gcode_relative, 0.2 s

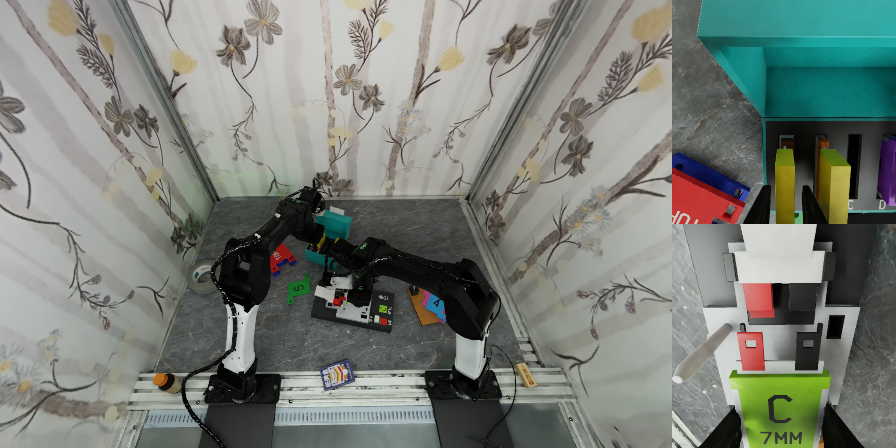R 236 -28 95, -1 1 -100, 98 -22 -1, 54. L 454 126 105, 26 -14 -95, -39 -92 2, 23. Camera -130 52 908, 63 -1 -78, -2 -100 0

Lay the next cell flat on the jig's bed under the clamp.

T1 G91 G1 X0.0 Y0.0 Z0.0 A0.0 B0.0 C0.0 S47.9
T2 G91 G1 X-0.7 Y-0.9 Z3.6 A0.0 B-0.3 C0.1 S24.4
